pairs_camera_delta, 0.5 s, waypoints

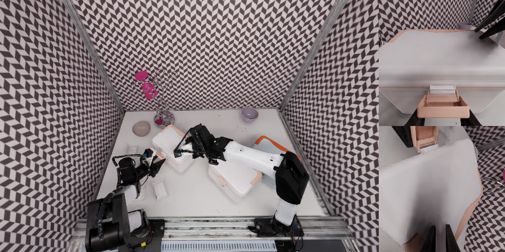R -16 99 829, -56 7 83, -26 -96 -9, 10. L -149 165 849, 65 -42 63, 75 50 -44, 42. Camera 878, -3 -63 -78

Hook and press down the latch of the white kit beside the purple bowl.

R: position x=+5 y=+13 z=+9 rotation rx=-2.5 ry=+2.1 rz=-1.5 grip=+1 | L: position x=-1 y=+0 z=-1 rotation rx=-5.9 ry=-3.7 rz=+3.2 grip=-42
